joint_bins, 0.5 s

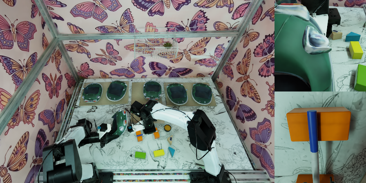R joints 53 121 98 -67 0 -51, 246 13 66, -1 0 -100, 98 22 -1, 24. L joints 14 79 32 -53 76 99, 197 185 135, 21 -95 -23, -98 -21 0, 21. Camera -116 61 883, 63 1 -77, -1 -100 -2

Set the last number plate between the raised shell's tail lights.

123 113 108 131 129 196 64 128 128 128 128 128 128 0
